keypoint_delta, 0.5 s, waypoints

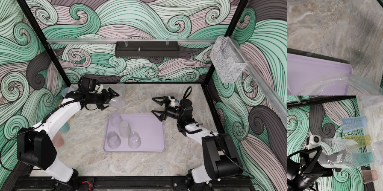R 54 662 487, -87 9 48, 1 98 -18, 96. L -181 663 530, 58 67 47, 64 -73 24, 82. Camera 877, 0 76 65, 100 1 0

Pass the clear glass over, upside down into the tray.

R487510508490475465491488502 L538523471502426513596436500
